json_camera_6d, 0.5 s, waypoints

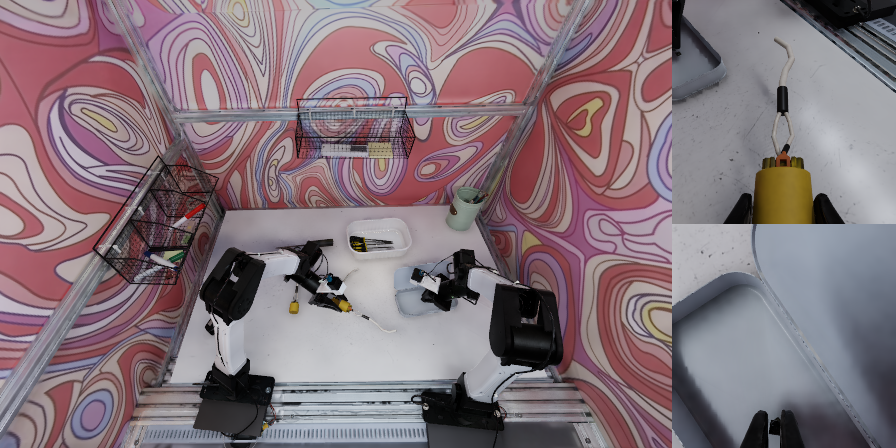R 299 245 922, -42 41 81, 42 -70 58, 7. L 17 252 868, 79 60 7, -47 69 -55, 31. Camera 897, -3 -66 -75
{"right": {"position": [0.299, 0.245, 0.922], "rotation": [-0.805, -0.581, -0.121, 0.419, -0.701, 0.578], "gripper": 0.007}, "left": {"position": [0.017, 0.252, 0.868], "rotation": [0.384, -0.405, -0.830, -0.470, 0.688, -0.553], "gripper": 0.031}}

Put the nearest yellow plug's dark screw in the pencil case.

{"right": {"position": [0.295, 0.253, 0.924], "rotation": [-0.800, -0.589, -0.111, 0.425, -0.689, 0.587], "gripper": 0.003}, "left": {"position": [0.017, 0.252, 0.868], "rotation": [0.385, -0.405, -0.829, -0.470, 0.687, -0.554], "gripper": 0.000}}
